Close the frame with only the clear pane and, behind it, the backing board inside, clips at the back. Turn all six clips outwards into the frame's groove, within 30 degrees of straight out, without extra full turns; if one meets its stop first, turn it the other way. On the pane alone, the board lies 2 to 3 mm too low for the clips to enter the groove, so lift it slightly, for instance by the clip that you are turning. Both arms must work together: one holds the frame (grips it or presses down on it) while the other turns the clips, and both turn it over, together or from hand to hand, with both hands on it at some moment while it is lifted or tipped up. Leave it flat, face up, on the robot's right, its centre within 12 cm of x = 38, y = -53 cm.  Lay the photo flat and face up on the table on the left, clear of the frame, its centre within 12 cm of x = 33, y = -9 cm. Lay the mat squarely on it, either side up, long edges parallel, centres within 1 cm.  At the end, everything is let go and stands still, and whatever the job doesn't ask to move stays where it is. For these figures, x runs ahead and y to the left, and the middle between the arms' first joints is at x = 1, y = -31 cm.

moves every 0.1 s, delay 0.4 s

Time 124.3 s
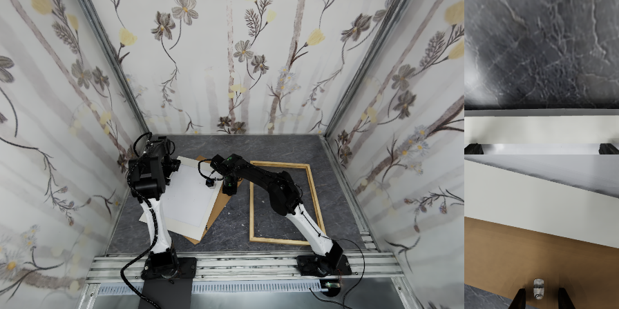C550 R500720369499600500506500600022 L421719391501600501529499596090

R501504499 L500508498
R501504499 L500508498
R501504499 L500508498
R501504499 L500508498
R501504499 L500508498
R501504499 L500508498
R501504499 L500508498
R501504499 L500508498
R501503499499500500478 L500509498
R501502499499500500478 L500510498
R501502501500500500493 L500512498
R501501502500500500494 L500514498
R502497502500500499494 L500514498
R502493502499500499494 L500513498
R502488502 L500513498
R502484503499500499494 L500514498
R502481502 L500513498
R502479502499500499494 L500513498
R502480501 L500514498
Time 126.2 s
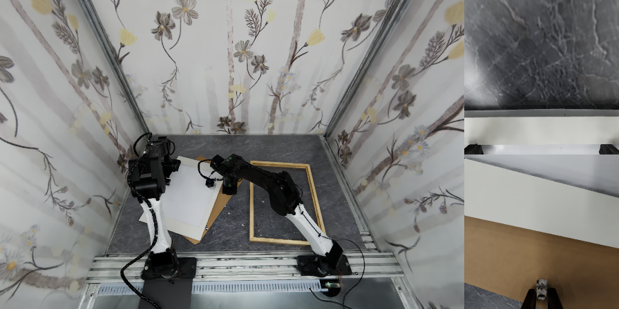C550 R500720369499600500506500600007 L421719391501600501529499596090

R502478501 L500514498
R502477501499500500494 L500514498
R503475501 L500514498
R503476501 L500514498
R502479501 L500514498
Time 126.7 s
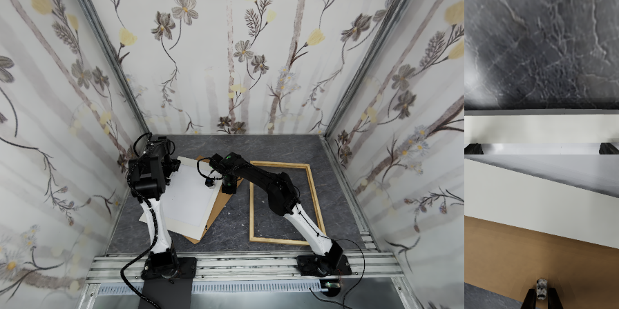C550 R500718369501600498506502600007 L421719391501600501529499596090

R502480501 L500514498
R502481501 L500514498
R502481501 L500514498
R503481501 L500514498
R502483502 L500514498
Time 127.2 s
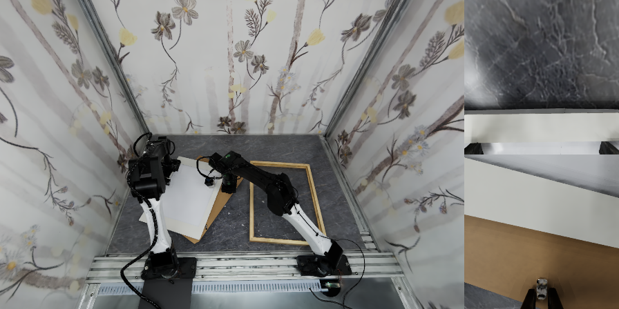C550 R500717369503600497506502600008 L421719391501600501529499596090

R502486502 L500514498
R502489503 L500514498
R501494504 L499514498
R501494504 L499514498
R501494504 L499514498
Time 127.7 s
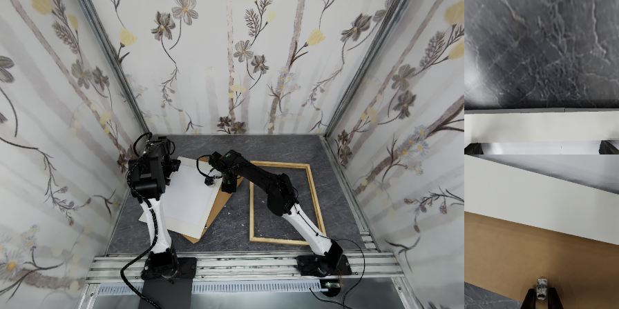C550 R500714368502600496506504600008 L421719391501600501529499596090

R501494504 L499514498
R501494504 L499514498
R500495503 L499514498
R500495503 L499514498
R500495502 L499514498
R499495502 L499514498
R500495502 L499514498
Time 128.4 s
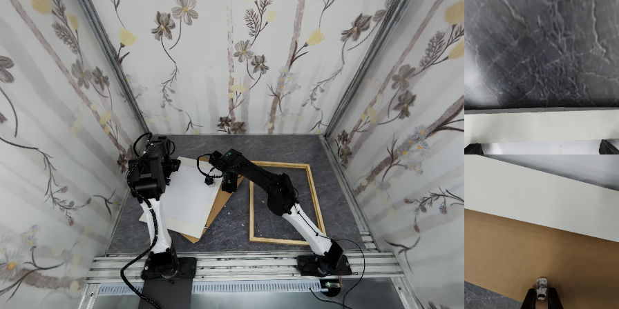C550 R500714368502600496506504600008 L421719391501600501529499596090

R500495502 L499514498
R499495502 L499515498
R500496502 L499514498
R500498502 L499515498
R500499501 L499515498
R500500501 L499515498
L499515498
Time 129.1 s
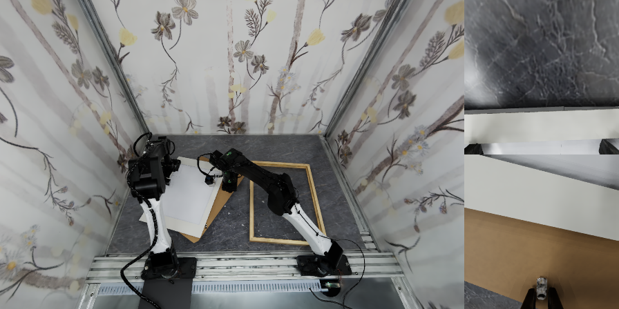C550 R500713368502600496506504600008 L421719391501600501529499596090

R500502501 L499515498
R500503501 L499515498
R500503501 L499515498
R500503501 L499515498
R500503501 L499515498
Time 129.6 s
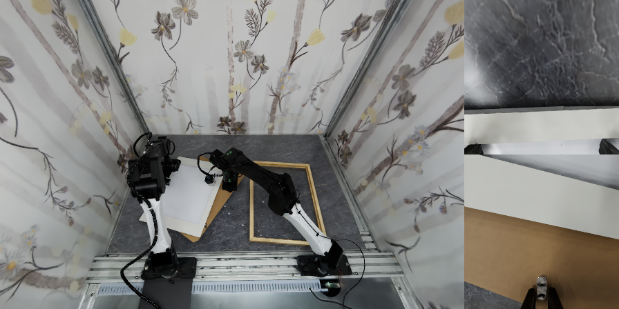C550 R500711368501600496506504600007 L421719391501600501529498596090

R502502501 L499515498
R505501502500500498494 L499515498
R511498502501499497494 L499515498
R517495503501499495494 L499515498
R525492503501499493494 L499515498
R532489504502498492494 L498515498
R537490504502498491494 L498515497
R539492505502497491494 L496516497498500502500
R540496506502496492494 L494516496498499503500
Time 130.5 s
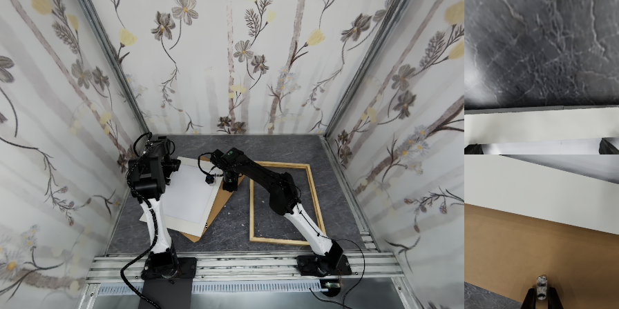C550 R501711368501600497506503600007 L421719391502600501529498596090

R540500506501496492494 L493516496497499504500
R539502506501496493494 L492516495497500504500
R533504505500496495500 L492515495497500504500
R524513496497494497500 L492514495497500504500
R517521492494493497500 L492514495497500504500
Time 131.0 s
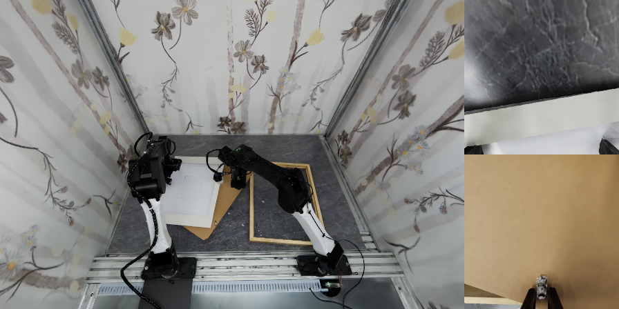C550 R513707370506600498506501600004 L423719392504600503529496596090

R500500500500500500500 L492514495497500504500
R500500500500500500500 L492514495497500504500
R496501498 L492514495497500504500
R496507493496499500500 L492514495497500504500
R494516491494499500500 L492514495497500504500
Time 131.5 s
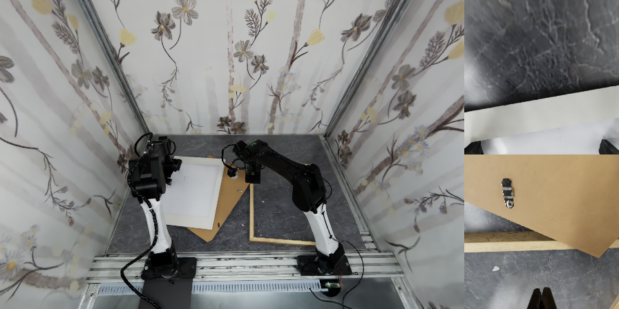C550 R529702375512599505506494600000 L423719392504600503529496596090

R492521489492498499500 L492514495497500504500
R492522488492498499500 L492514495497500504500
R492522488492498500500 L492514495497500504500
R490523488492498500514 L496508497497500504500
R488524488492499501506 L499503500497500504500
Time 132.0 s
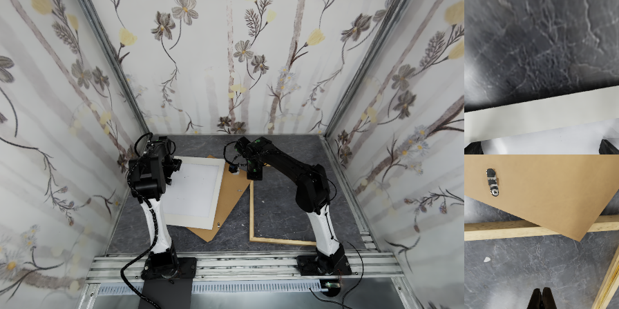C550 R530696378511599512507487599000 L423719392504600503529496596090

R481525485491499502507 L499496500497500504500
R474524482491499504500 L498489500497499504500
R469524481491500505509 L497483499498499503500
R466522482491500507506 L497476500498499503500
R465521484492501508510 L499477506499498502493
R465520486493501508507 L500481512499495502493
R471520489494501507505 L502488517499492502481
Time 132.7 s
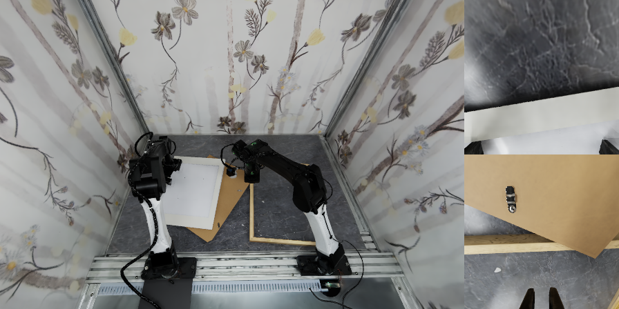C550 R526701374509599505506494600010 L423719392503600501529498596090

R477519492495501505500 L504492518498491502484
R483518494496501504500 L505492517497491501492
R488515496497500503500 L505490510498493501500
R490514496497500502500 L504490507498494501489
R492515495497500501500 L504490504498494501489
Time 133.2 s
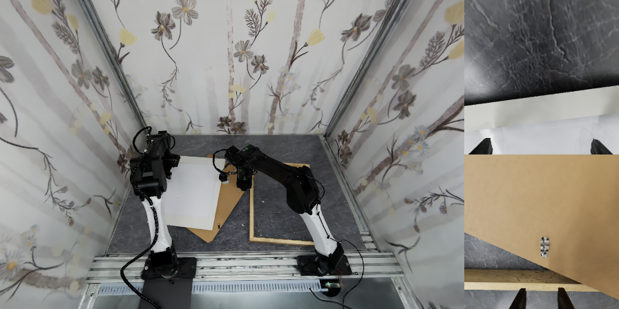C550 R517707369503600498506501600021 L422715397502600502525497597073

R494516494496500500500 L504491507498495501494
R494517493496500500500 L505492507498495501500
R495517493496499500500 L505492505498495501500
R495517493496499500500 L505491502498497501500
R496516492496499500500 L505493500499497501500
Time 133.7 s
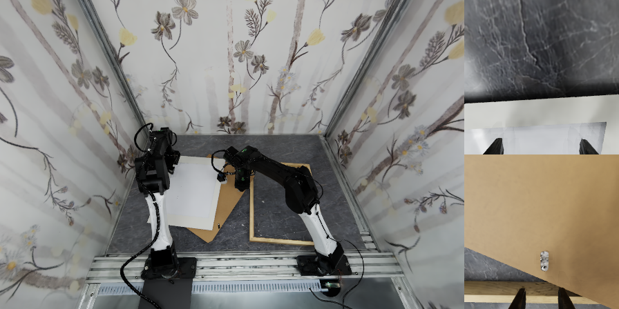C550 R514708369500600499507501600022 L422715403502600502517498598059

R496515492496499500500 L504495500
R496514492496499500500 L504495500
R495512493496499500500 L504495500
R496511494496499500500 L504495500
R498509496497500499500 L504494500
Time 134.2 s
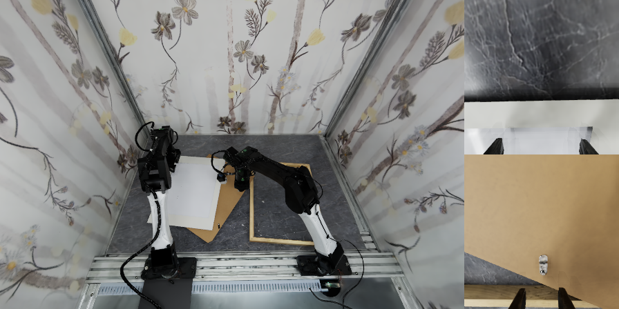C550 R514709369499600499507501600022 L422716406502600501513499599059

R499504498 L503494500
L503494500
R500497500 L503494500
R500497501 L501494500
R500497501 L500495500
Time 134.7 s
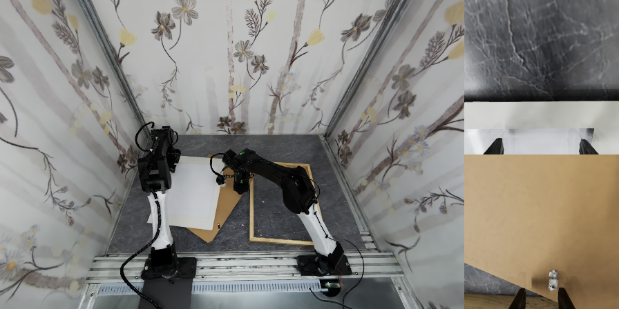C550 R513713367500600495506505600022 L422716406502600501513499599059

R500497501 L499496500
R500497501 L499498500
R500497501
R500497501
R500497501
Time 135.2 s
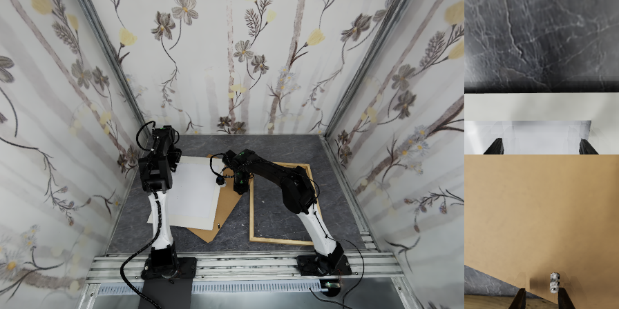C550 R513713367500600495507505600022 L424715406501600501512499599059

R500498501
R500498501
hold
R500497503503500500500
R501497506506499499500
R502498508508499499500
R503498509510499498500
R503499507508499499500
R502497506507499500500
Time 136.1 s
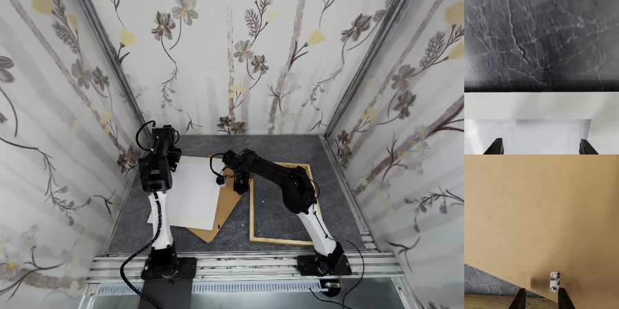C550 R513713367500600495507505600022 L423714406501600500512500599059

R501494505506500501500
R501492504505500501500
R501492503504500501500
R501492502504500501500
R501492502504500501500
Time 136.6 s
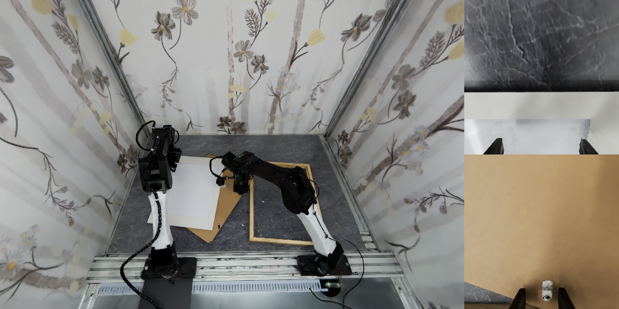C550 R514715369502600500506500600022 L423714406501600500512499599059

R501492502503500501500
R500493502
R500495502
hold
hold
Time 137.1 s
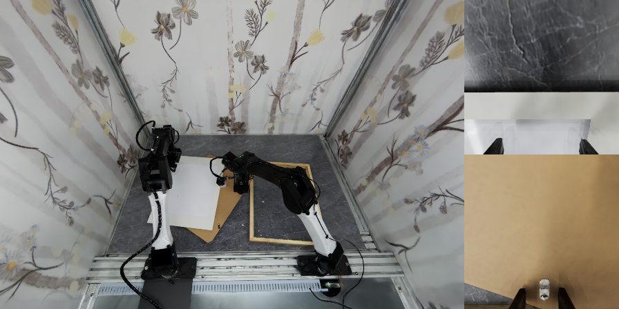C550 R514715369502600502506498600022 L423714406501600500512499599059

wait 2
R501502499 L500502500
R500503499 L500504500
R500505499 L501509500
R500505500 L501512500
R499505500 L501513498
R499505501 L501513498
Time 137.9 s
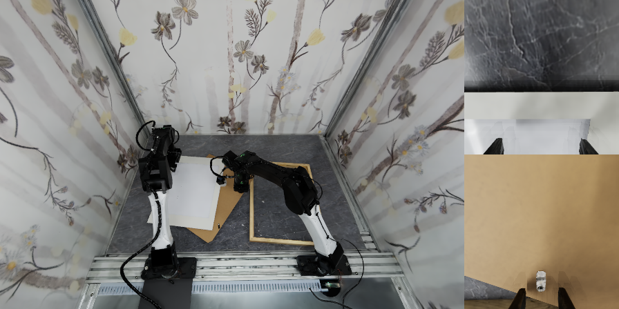C550 R514713370501600504506496600022 L423714406501600500512499599059

R499506501 L501514497
R499506500 L501513497
R499506500 L501514496
R499506500 L501514497
R500506499 L501513497
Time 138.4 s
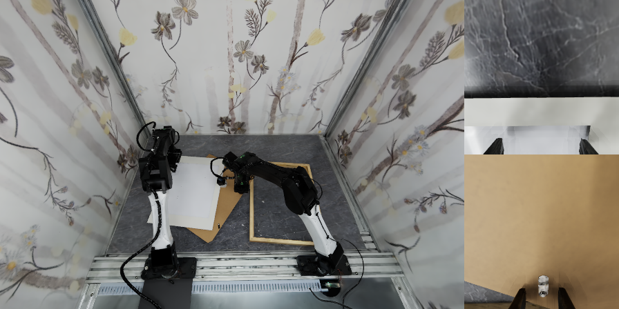C550 R514715369501600504506496600022 L423716407500600501512499599059

R500506499 L501512497
R500506499 L501510496
R500506499 L501510496
R500506499 L501509496
R500506499 L501508496
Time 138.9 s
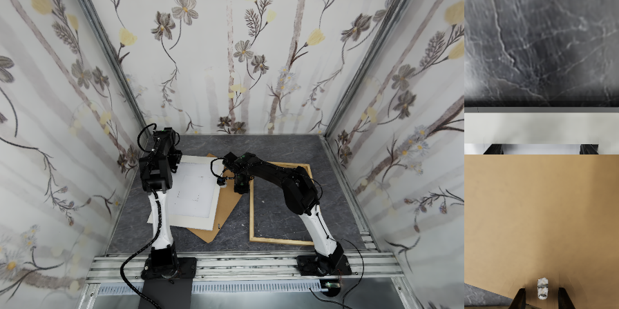C550 R514715369501600504506496600022 L423719407500600502512498599059

R500506499 L501508496
R500506499 L501508496
R501506499 L501508496
R501505499 L501507496
R501505499 L501505497
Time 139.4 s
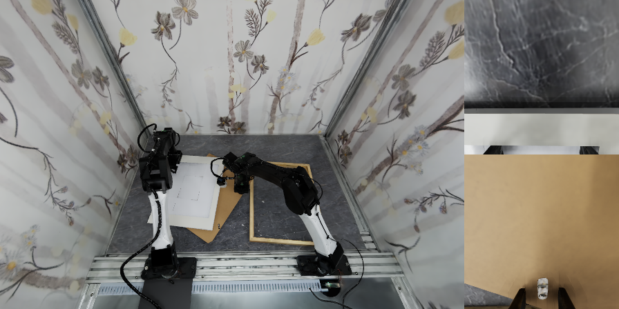C550 R514715369501600504506496600022 L423719407500600502512498599059

R501506499 L501505497
R501505499 L501505496
R501505499 L501505496
R501505499 L501505496
R501505499 L501505496
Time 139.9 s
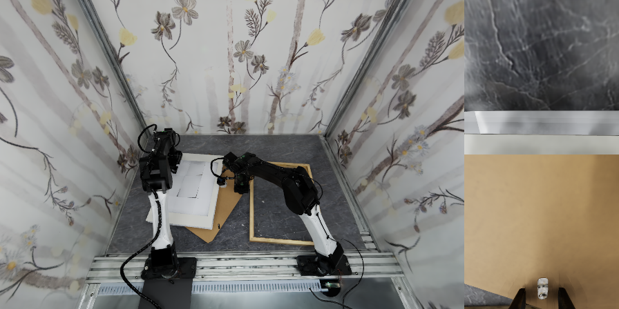C550 R514715369501600504506496600022 L423720407500600502512498599059

R501505499 L501505496
R501505499 L501505496
R501505499 L501505496
R501505499 L501505496
R501495500 L501505496
R500486500 L501505496
R500486500 L501505496
R499487501 L501505496
R499492501 L501505496
R497494502 L501505497
R496496502 L501505496
R495497502 L501505496
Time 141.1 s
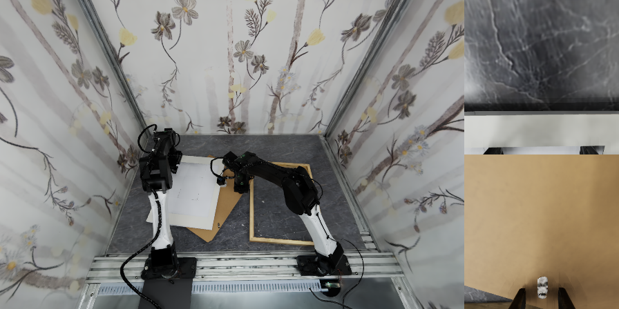C550 R514714369501600504506496600022 L423720407500600502512498599059

R496497503 L501505497
R496497503 L501505496
R497497503 L501505497
R497496503 L501505496
R497496503 L501505497
R497496503 L501505496
R498497501 L501505496
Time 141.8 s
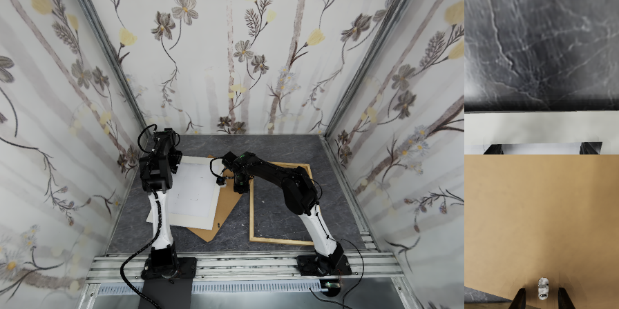C550 R514714369501600504506496600022 L423720407500600502512498599059

R500497500 L501505496
R501497499 L501505496
R500498500 L501505497
L501505496
L501505496
L501505496
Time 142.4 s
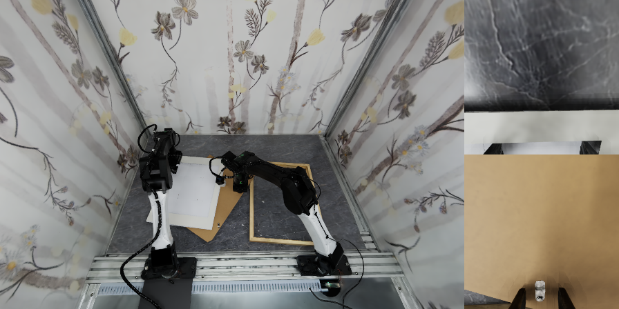C550 R513714370501600504506496600022 L423720407500600502512498599059

L501505496
L501505496
R500501500 L501505496
R500502500 L501505496
R500505500 L501505496
R500507500 L501505496
R500509500 L501505496
R501511499 L501505497
R502512499 L501505496
R503513498 L501505497
R503511498 L501505496
R503510497 L501505497
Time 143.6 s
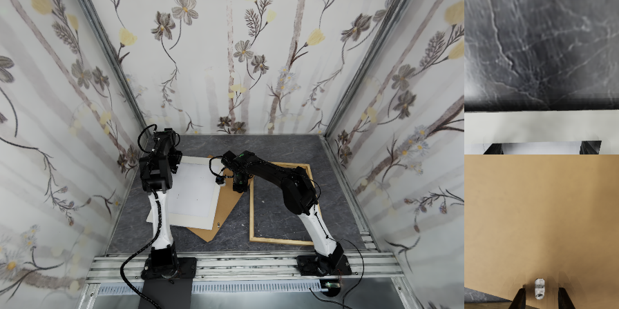C550 R513713370501600504506496600022 L423720407500600502512498599059

R503510497 L501505497
R503510497 L501505497
R503509497 L501505496
R503508497 L501505497
R503506498 L501505497
